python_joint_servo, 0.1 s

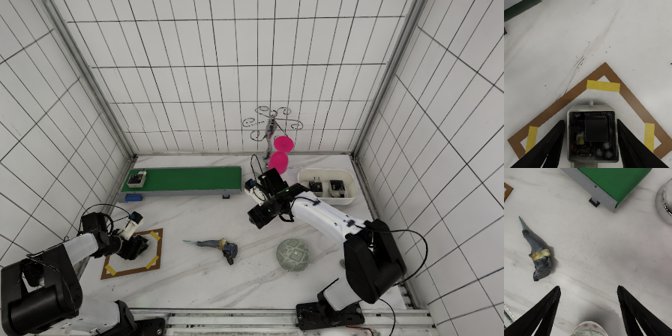R joints 27 85 61 -38 -8 -9, 307 -120 130, 35 34 -87, 63 -78 -6, 78. L joints 22 85 37 -22 22 48, 286 343 27, 42 -26 -87, -53 -85 -1, 68. Camera -135 -68 860, 67 -4 -74, -9 -100 -2
right.servo_j([0.469, 1.483, 1.060, -0.669, -0.148, -0.151])
right.gripper.move(0.078)
left.servo_j([0.376, 1.490, 0.638, -0.382, 0.392, 0.845])
left.gripper.move(0.068)

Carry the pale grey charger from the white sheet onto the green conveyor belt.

right.servo_j([0.253, 1.420, 1.045, -0.828, -0.109, -0.131])
left.servo_j([0.376, 1.496, 0.624, -0.374, 0.394, 0.844])
left.gripper.move(0.045)
